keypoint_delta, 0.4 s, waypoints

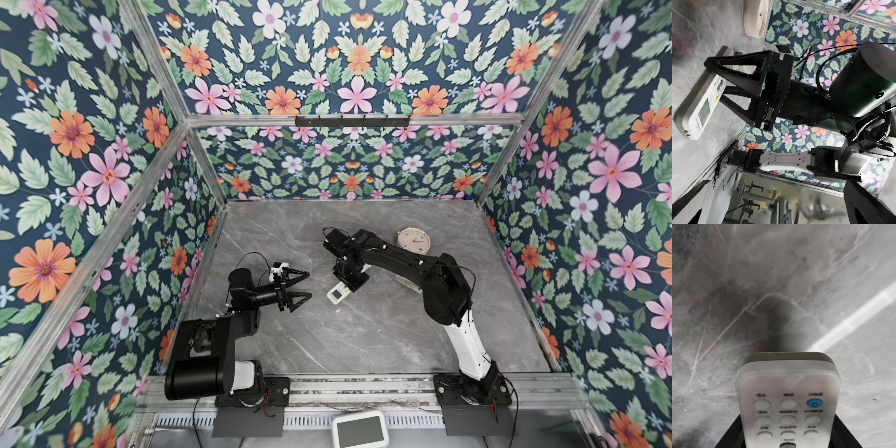R 39 840 428, -8 100 2, 70 7 -71, 49. L -90 740 374, 96 6 27, -1 -97 26, 88. Camera 901, 0 77 64, 100 0 0

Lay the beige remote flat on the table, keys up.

R505519493535507473508494501 L500500500500496501500504499
